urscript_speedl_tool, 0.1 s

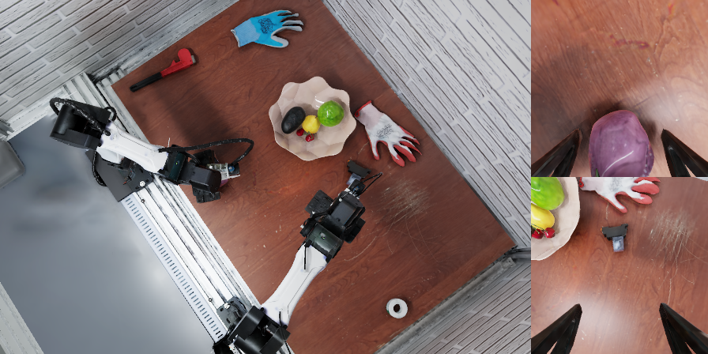R 193 1293 127, 29 88 38, 81 0 -59, 89. L -146 1419 230, 40 91 7, 15 1 -99, 89. Camera 1443, 0 99 16, 100 0 0

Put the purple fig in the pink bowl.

speedl(in_tool([0.000, 0.000, 0.000, 0.00, 0.00, 0.00]), a=5) # right
rq_move(1) # right
speedl(in_tool([-0.002, 0.004, 0.001, 0.00, 0.00, 0.00]), a=5) # left
rq_move(0) # left
